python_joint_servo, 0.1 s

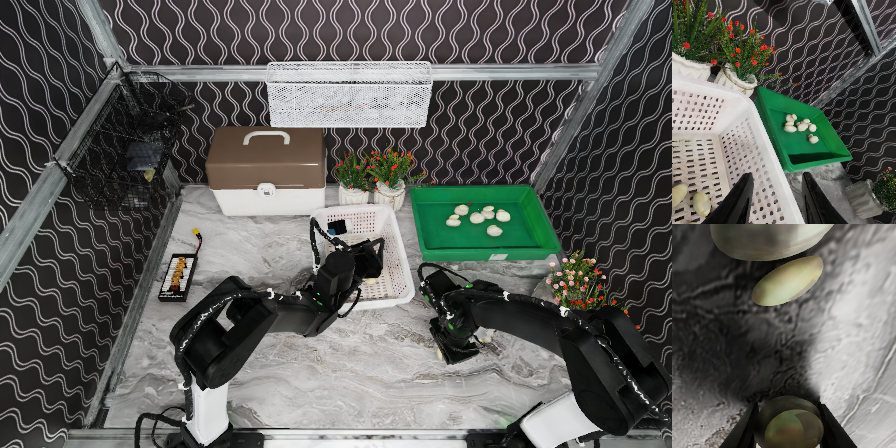R joints 30 89 46 -48 3 102, 203 -196 18, 1 -5 -100, -94 -33 1, 42. L joints -43 108 51 50 -10 -42, 403 -29 162, 84 -53 -14, -33 -70 64, 37. Camera -124 56 884, 63 0 -78, 0 -100 0
right.servo_j([0.531, 1.553, 0.801, -0.838, 0.048, 1.772])
right.gripper.move(0.042)
left.servo_j([-0.756, 1.886, 0.885, 0.865, -0.183, -0.725])
left.gripper.move(0.037)

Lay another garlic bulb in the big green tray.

right.servo_j([0.483, 1.523, 0.957, -1.001, -0.020, 1.678])
right.gripper.move(0.034)
left.gripper.move(0.038)
